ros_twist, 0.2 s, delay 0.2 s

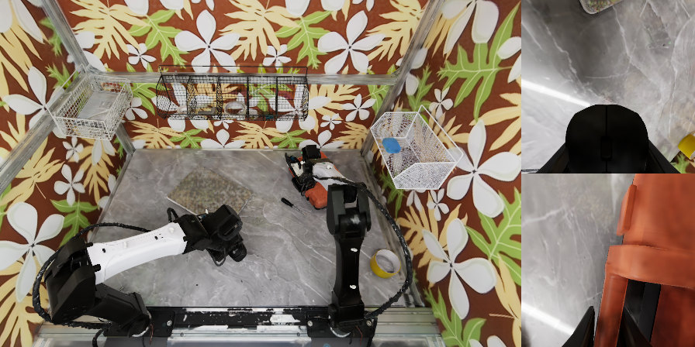R 511 -233 28, 36 11 -93, 53 -84 10, 23. L 210 28 98, 24 -33 -91, 54 -74 40, 57. Camera -118 -57 882, 63 -1 -78, 0 -100 1

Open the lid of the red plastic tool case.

right_twist: {linear: {x: -0.001, y: -0.002, z: 0.016}, angular: {x: 0.01, y: 0.02, z: 0.03}}
right_gripper: {position: 0.022}
left_twist: {linear: {x: 0.000, y: 0.000, z: 0.000}, angular: {x: 0.00, y: 0.00, z: 0.00}}
left_gripper: {position: 0.030}
